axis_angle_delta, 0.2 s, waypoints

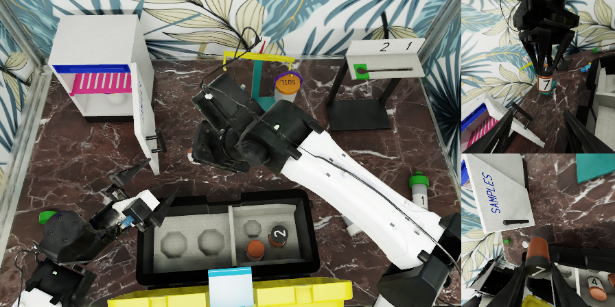R 300 42 247, 30 44 -85, -8 -87 -48, 36. L 260 131 219, 72 -69 -2, -59 -61 -53, 75. Camera -3 -2 843, 45 0 -89, -1 -100 0

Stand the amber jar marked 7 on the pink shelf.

right gripper: 2.5
left position: 0.7 -1.2 0.8; rotation: 0.12 -0.91 0.40 3.9; gripper: 7.6
